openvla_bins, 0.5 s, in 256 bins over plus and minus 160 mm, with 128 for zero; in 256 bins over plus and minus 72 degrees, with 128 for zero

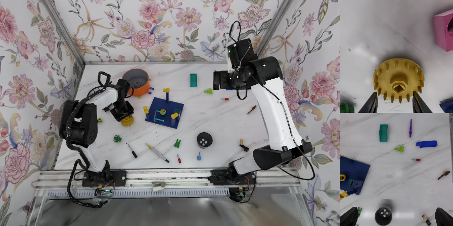R 230 -120 723, -1 -2 100, 100 -2 1, 94. L -240 27 975, -1 50 87, 79 -53 31, 43. Camera 903, 0 -50 -87

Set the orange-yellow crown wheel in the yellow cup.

128 128 128 128 128 128 255 128 128 128 128 128 128 118
